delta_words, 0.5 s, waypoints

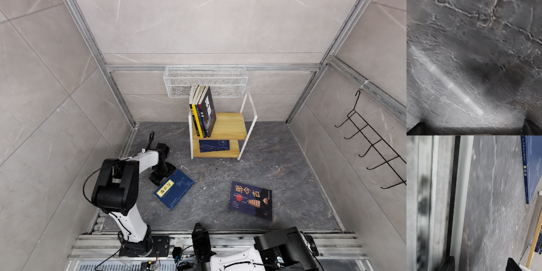R -20 775 108, -22 58 78, -13 -81 57, 43. L -210 787 352, 0 100 -1, 62 0 79, 85. Camera 801, 0 76 65, 100 0 0

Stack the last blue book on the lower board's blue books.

R right 0 open 1 L right 3 up 4 near 2 tipaway 1 open 1
